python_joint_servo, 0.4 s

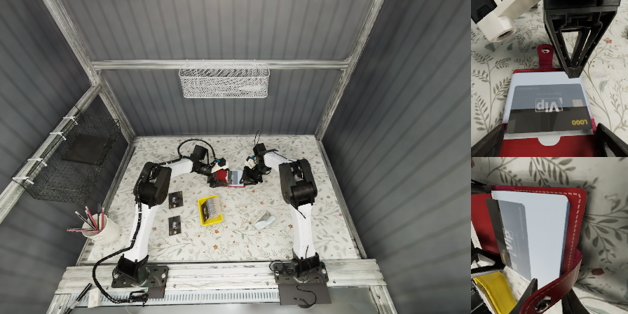R joints 14 127 90 -45 -34 15, 404 -106 22, -3 57 -82, 1 -82 -57, 21. L joints -21 141 99 -21 55 57, 440 -16 24, -6 -86 -51, -100 6 1, 95. Camera -124 -59 886, 63 -1 -78, -2 -100 -1
right.servo_j([0.238, 2.222, 1.573, -0.777, -0.591, 0.266])
right.gripper.move(0.021)
left.servo_j([-0.372, 2.455, 1.731, -0.358, 0.962, 0.988])
left.gripper.move(0.095)

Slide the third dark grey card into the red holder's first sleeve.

right.servo_j([0.238, 2.220, 1.554, -0.773, -0.558, 0.261])
left.servo_j([-0.352, 2.425, 1.711, -0.392, 0.974, 1.006])
left.gripper.move(0.089)
